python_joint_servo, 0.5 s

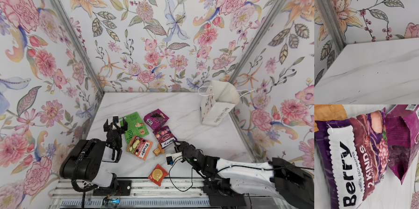R joints 62 70 19 16 25 -67, 208 -55 85, 71 47 -52, 50 18 85, 43. L joints -5 92 11 76 -20 12, 360 334 132, 96 27 -7, 25 -94 -23, 94. Camera -61 59 799, 64 0 -77, 0 -100 0
right.servo_j([1.084, 1.214, 0.338, 0.278, 0.434, -1.170])
right.gripper.move(0.043)
left.servo_j([-0.083, 1.600, 0.193, 1.331, -0.356, 0.208])
left.gripper.move(0.094)

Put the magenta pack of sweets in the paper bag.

right.servo_j([1.102, 1.463, 0.198, 0.735, 0.419, -1.285])
right.gripper.move(0.044)
